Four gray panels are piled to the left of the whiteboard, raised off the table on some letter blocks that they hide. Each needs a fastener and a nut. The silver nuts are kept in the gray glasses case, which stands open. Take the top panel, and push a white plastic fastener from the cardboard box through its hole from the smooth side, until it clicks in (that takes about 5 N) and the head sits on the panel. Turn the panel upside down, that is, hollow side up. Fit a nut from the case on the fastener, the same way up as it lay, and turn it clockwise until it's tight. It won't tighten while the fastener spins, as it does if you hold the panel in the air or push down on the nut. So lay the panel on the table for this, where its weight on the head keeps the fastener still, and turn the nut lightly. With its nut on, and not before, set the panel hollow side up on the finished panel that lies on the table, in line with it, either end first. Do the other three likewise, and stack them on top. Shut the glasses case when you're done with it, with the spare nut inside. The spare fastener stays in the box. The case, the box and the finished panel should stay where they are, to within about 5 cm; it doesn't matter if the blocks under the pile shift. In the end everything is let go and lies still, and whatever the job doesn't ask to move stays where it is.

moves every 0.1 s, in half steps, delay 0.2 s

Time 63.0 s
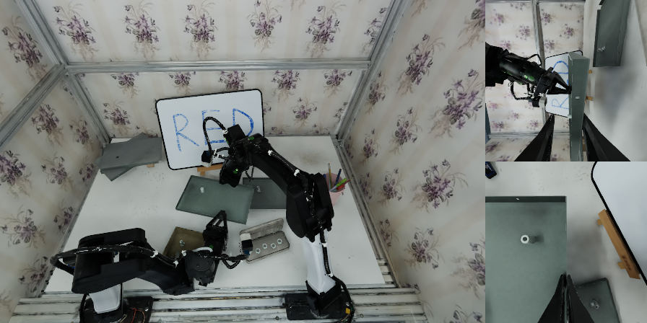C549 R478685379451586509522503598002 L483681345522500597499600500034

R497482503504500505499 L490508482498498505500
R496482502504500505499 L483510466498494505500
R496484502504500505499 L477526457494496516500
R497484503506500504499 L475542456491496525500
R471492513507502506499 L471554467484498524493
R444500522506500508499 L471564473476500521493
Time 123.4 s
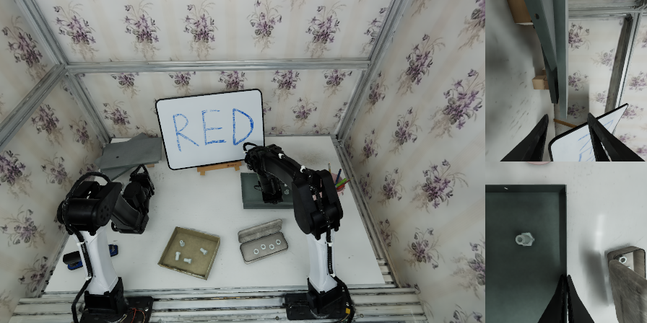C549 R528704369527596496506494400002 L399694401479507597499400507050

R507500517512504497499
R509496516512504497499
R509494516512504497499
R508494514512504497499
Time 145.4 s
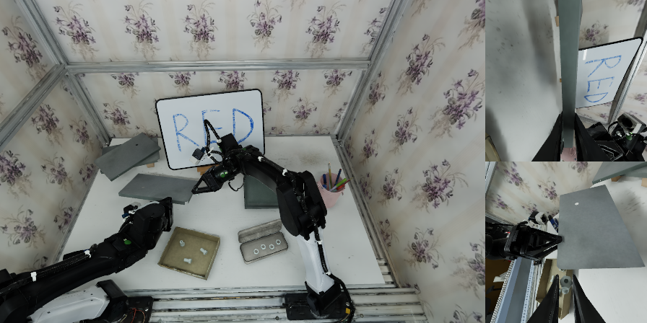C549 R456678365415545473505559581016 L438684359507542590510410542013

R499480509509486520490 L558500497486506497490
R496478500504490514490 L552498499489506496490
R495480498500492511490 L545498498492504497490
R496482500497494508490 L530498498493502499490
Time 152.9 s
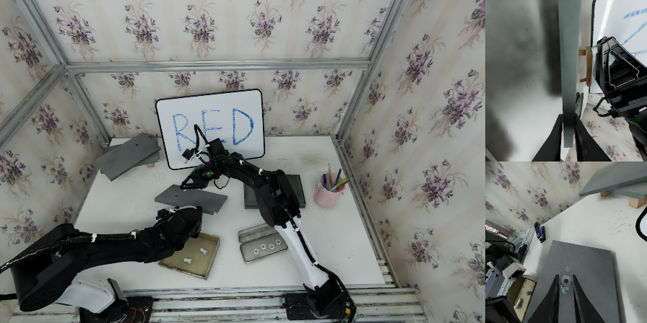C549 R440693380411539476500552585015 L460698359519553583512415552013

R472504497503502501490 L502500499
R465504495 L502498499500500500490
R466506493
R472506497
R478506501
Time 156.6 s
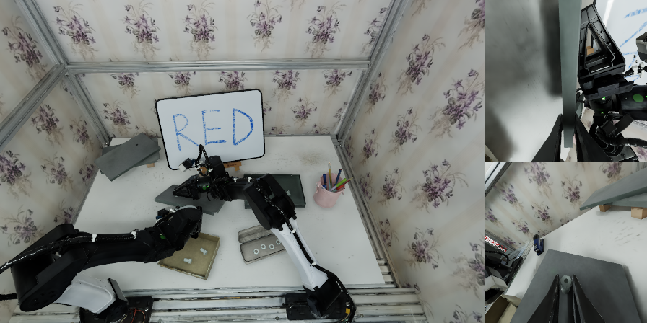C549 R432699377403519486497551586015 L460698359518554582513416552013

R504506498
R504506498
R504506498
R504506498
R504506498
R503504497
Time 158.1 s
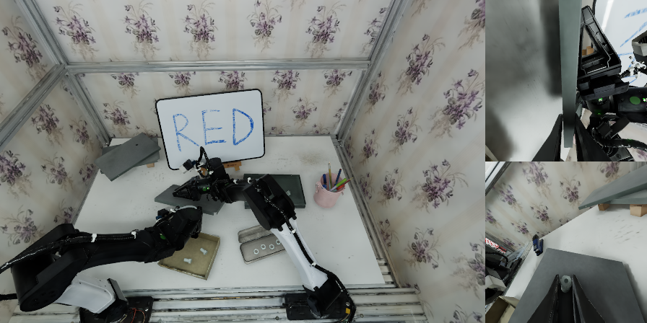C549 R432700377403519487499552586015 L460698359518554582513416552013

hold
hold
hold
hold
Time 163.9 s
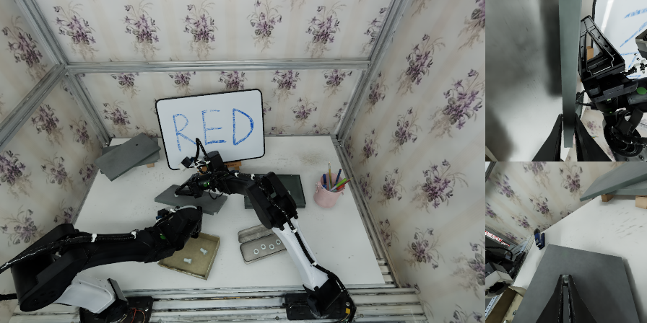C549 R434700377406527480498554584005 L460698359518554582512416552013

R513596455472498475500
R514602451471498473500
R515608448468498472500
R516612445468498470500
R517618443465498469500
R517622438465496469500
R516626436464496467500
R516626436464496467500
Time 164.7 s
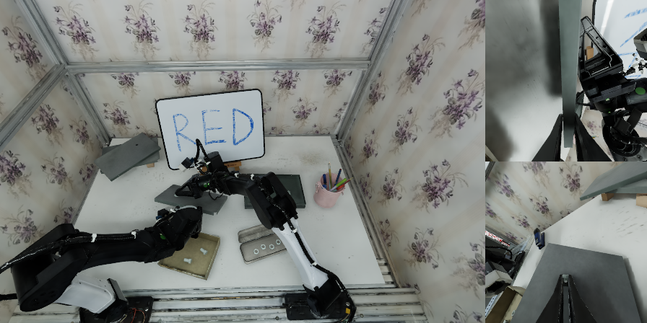C549 R434700377406527480498554584005 L460698359519554582513416552013

R518626436464496467500
R516626436464496467500
R516626436464496467500
R516626436464496467500
R516626436464496467500
R516626436464496467500
R516626436464496467500
R518626436464496467500
R514598451474498474500
R509572466484500483500
R506546478492502491500
R502522490500504496500
R512502502500506496500
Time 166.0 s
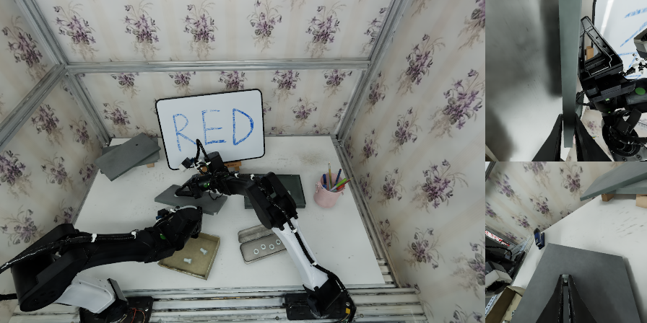C549 R434700377406526480497554584005 L460698359519554582513416552013

R522484515500506496500
R549478518507504497522
R573470519514500498522
R595466514522496501511
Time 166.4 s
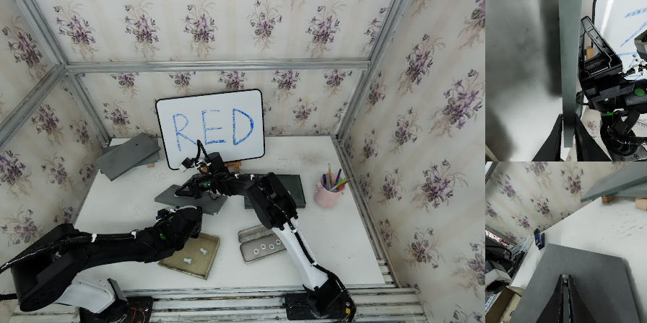C549 R435700377405526481497552585010 L460698359519554582513416552013

R594460506528494503500
R580458494528490505500
R548466486522490506500
R539472483519490505500
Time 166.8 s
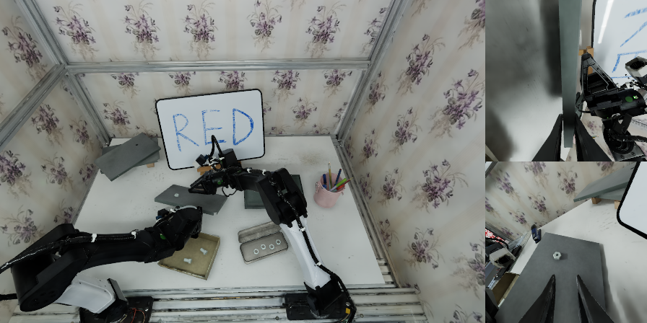C549 R446700382405528484499548588026 L460698359519554582513416552013

R535476481517490504500
R539474483514492503500
R538470488514494503500
R537468489512494503500
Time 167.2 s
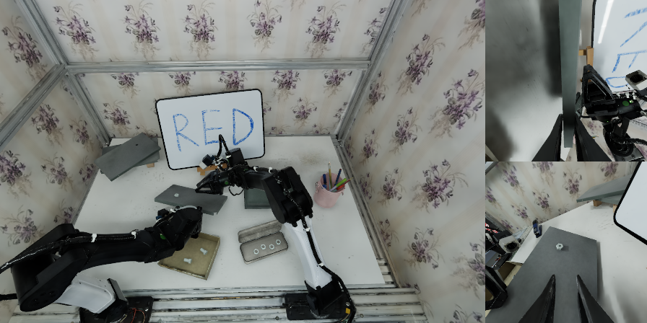C549 R453699381405528483495539592026 L460698359519554582513416552013

R531470487510494502500
R528472484508494503500
R526474485508494503500
R529474486508496503500
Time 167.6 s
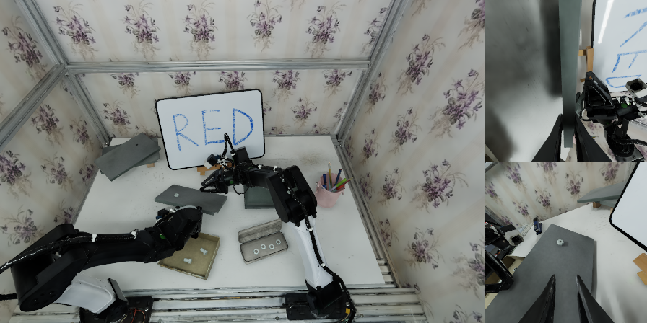C549 R457698382405528484494534594026 L460698359519554582513416552013

R522474486507496501500
R515474485
R511472485
R509472485
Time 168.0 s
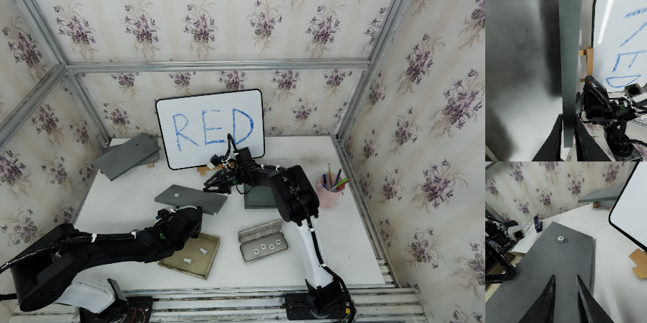C549 R460699382405528484493531595026 L460698359519554582513416552013

R507472486
R507470486
R506474489
R506486493
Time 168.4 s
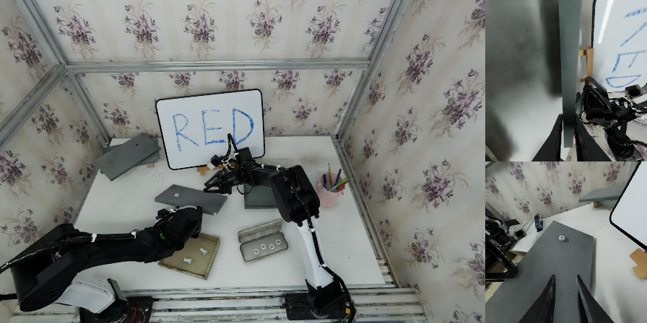C549 R461698381406528483492530595026 L460698359519554582513416552013

R503500497
R504510498
R502510499
R501508502
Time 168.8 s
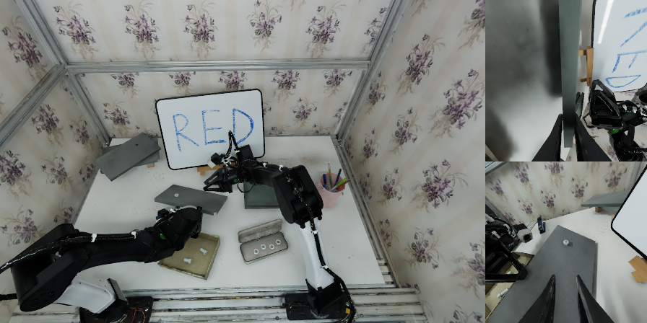C549 R461694380405527483491529595026 L460698359519554582513416552013

R501506502
R501504502
R500504500
R498504501
R498504501
R498504501
R498504501
R498504501
R498504501
R498504501
R498504501
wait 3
R522510506494506487500
R546518511491512473500
R565516514491514463500 L487478484499500507490
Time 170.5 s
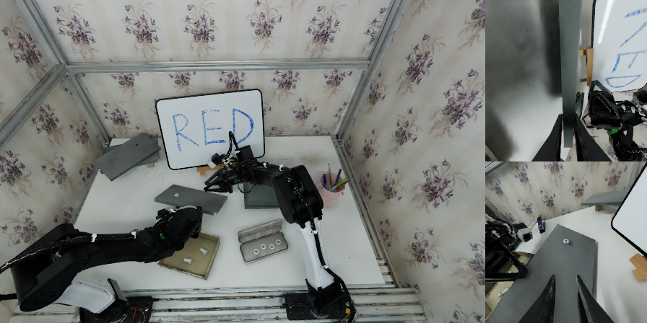C549 R462695380406528482491530595026 L460698359519554582513416552013

R575504518497516458500 L473456468496502517490
R566492511501512462500 L467450464496502521490
R569478509508508464500 L468440472507506525490
R577462517515506463500 L471438482515510530490
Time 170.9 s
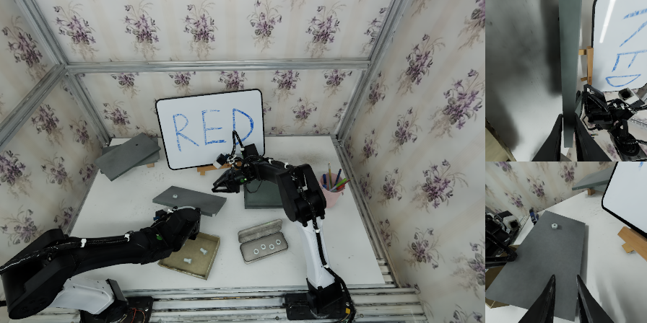C549 R470700383410541486502537593026 L458696355519556581514417554013

R574454520518504466500 L473444488520510531490
R582450524520504465500 L469446489523512534490
R587452519518502462500 L464454492525512539490
R580458514515502463500 L462464492524510540490
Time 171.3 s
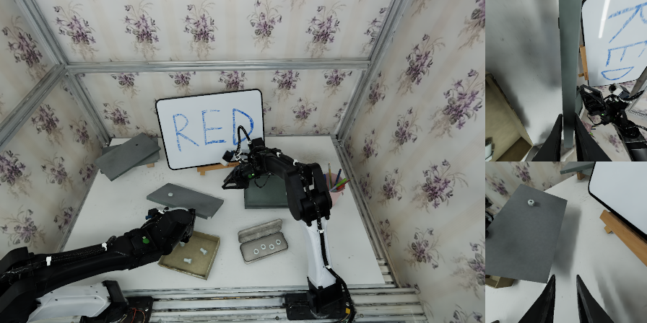C549 R480699386417555492512532594026 L456688350522555581522417551013

R586456513514502461500 L459470489523510543490
R592456511513502460500 L458474488523510544490
R587456511512500462500 L458474488523508543490
R584448518516500467500 L459470489525508539490
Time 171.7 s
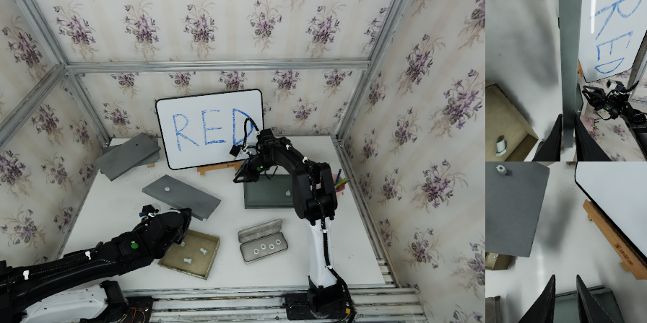C549 R490696391425566497518524595026 L454683348523551583533416543013

R580444524520498472500 L461468491525508539490
R578444530521498473500 L463468490527510538490
R557460517515498478500 L471474497532526575490
R536480502506498484500 L477482503538542610490
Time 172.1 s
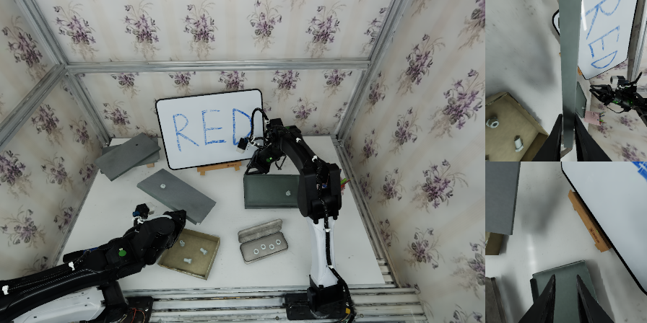C549 R503689397437577506522511597026 L451679344525547585547418532013

R518500486497498488500 L482490508544554638490
R509502485497498493500 L484490509548560652490
R508498488498498494500 L484488509550564657490
R506498489498498494500 L487486510549566660490
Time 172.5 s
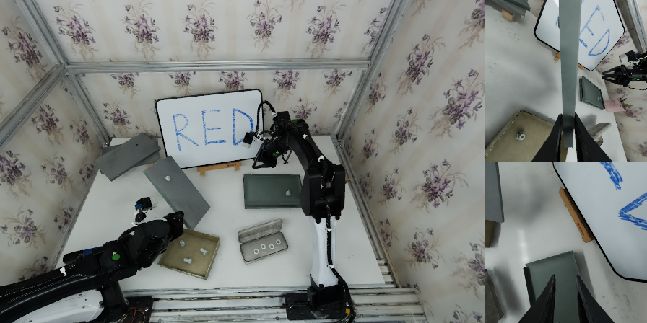C549 R508685400441580510523504597026 L449678343525545586582443506013

R504498489 L487486510549566660490
R502494495 L487484510551568659490
R501492497 L489482511551568659490
R498492501 L489480511551568659490
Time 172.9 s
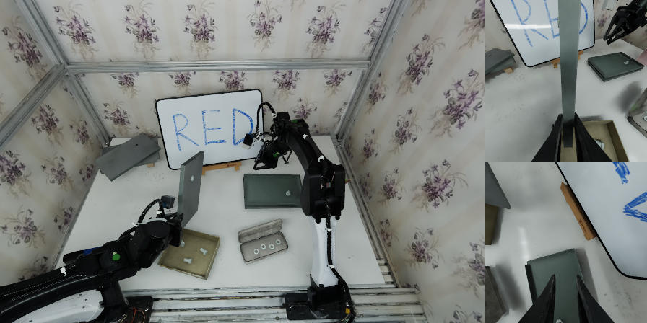C549 R509686399443582509523506597026 L449679343524546585594512467013

R496492502 L489480511550568657490
R496492502 L492480512549568655490
R496492502 L508466523551544609490
R498494501 L522452536552522560490
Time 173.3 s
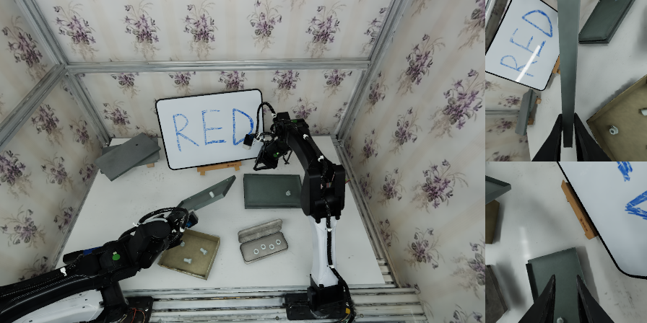C549 R509686399443582508522506597026 L448680342523547585551569448013

R499494503 L534438544554504518490
R501494502 L538422547558496493490
R501496502 L540430542554494488490
L535442535550494489490
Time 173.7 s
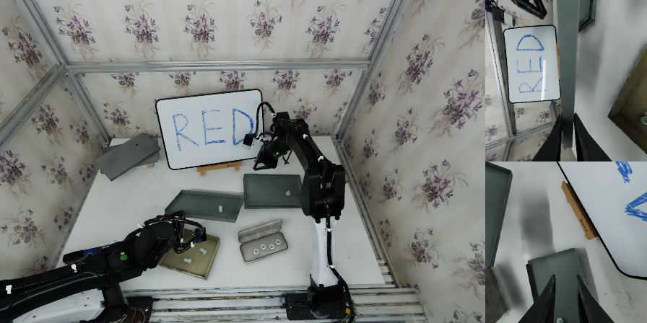C549 R509686399443582508522506597026 L450681344523543587502589455013

L524448527539494490490
L515456520530494494490
L509458516525494493490
L508468514522494495490
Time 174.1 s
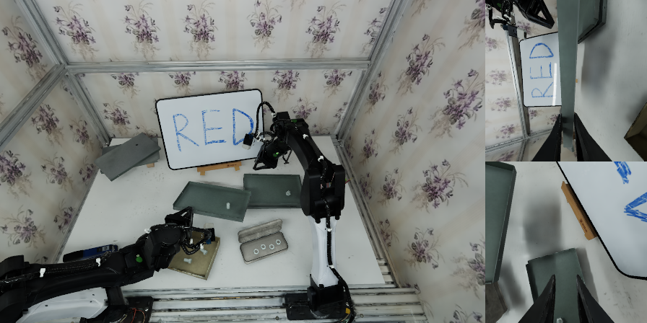C549 R509685399443582508522505597026 L456681348524530592498595470013

L505478511518494497490
L504482509515494500490
L504482509514494498490
L504482509514496498490
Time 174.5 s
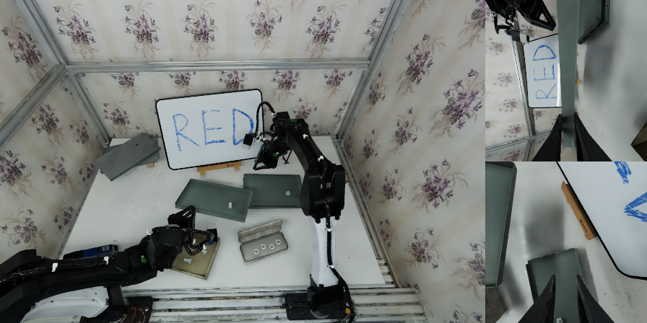C549 R509685399443582508522505597026 L458681349524526594494597475013

L501480508514494496490
L499476509513494494490
L499470509514494492490
L499468509513494490490
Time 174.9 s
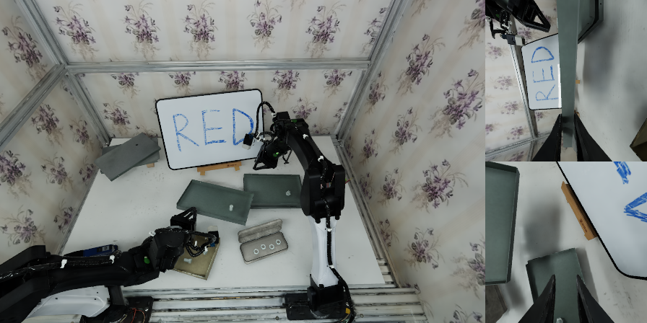C549 R509685399443582509522505597026 L459683349524526594490597476013

L499470507513494490490
L497472508511494491490
L498476505509494492490
L500480504508496492490
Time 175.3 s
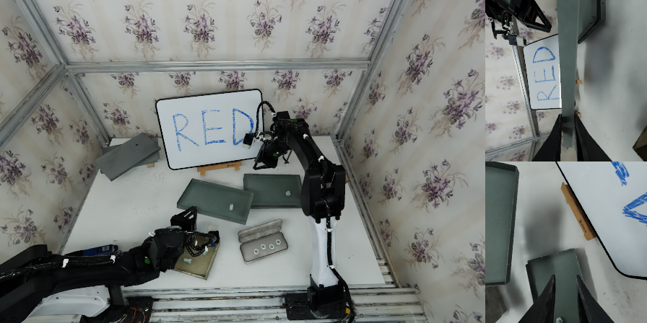C549 R509685399443582509522505597026 L459683350524524594490597477013

L500484504506496493490
L501490502
L503496501
hold
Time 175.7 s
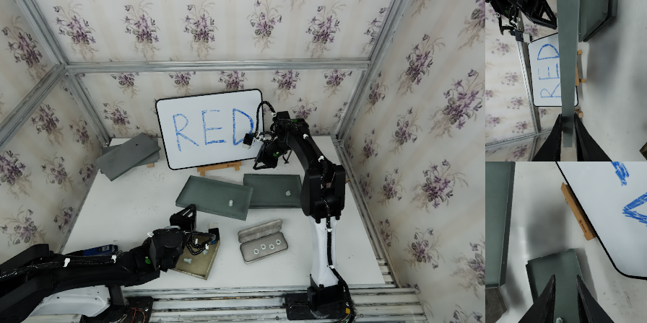C549 R509685399443582509522505597026 L459680350522520596493598481013

hold
hold
hold
hold
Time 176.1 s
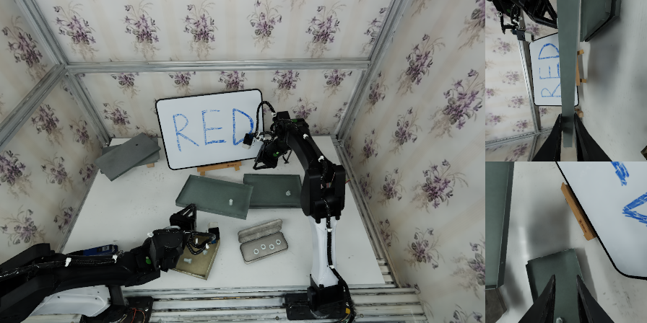C549 R509685399443582509522505597026 L459680350522519596494598482013

R475492482492500497500
R453482466487500495500
R436472453481500491500
R428468448481500491500
R432472449480504489500
R444488450477506486500
R446494456478506485500
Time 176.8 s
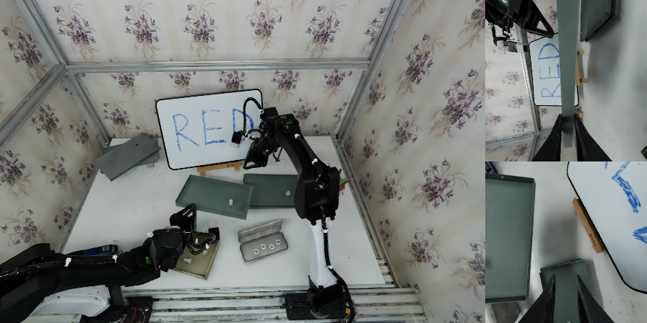C549 R498678393443582505519508598026 L459680350522519596494598482013

R450500465482506488500
R456516469482508488500
R464526476482508488500
R475530487485508489500
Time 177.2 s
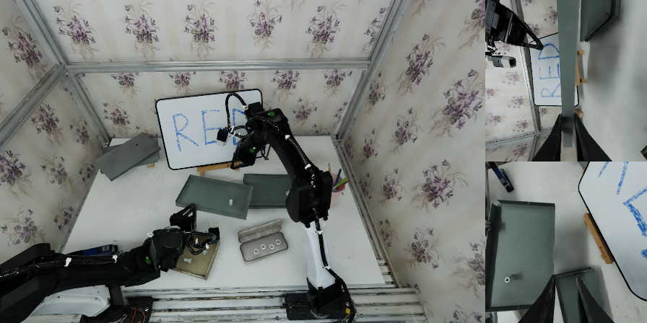C549 R487670386444583502519510598026 L459680350522519596494598482013

R481534491487506490500
R486542488487504490500
R486544488489504489500
R486546488489504489500
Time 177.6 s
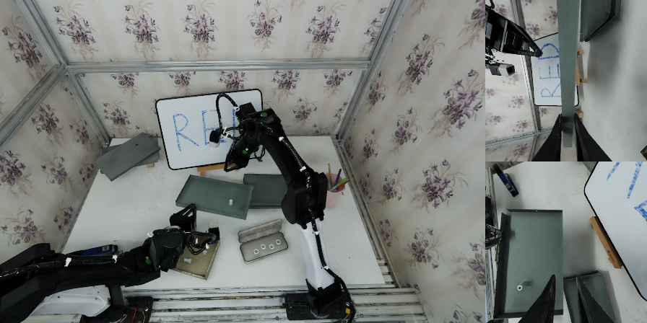C549 R483669383445584500520514597026 L459680350522519596494598482013

R486536493494504492500
R487528495498502494500
R487522495
R490512498
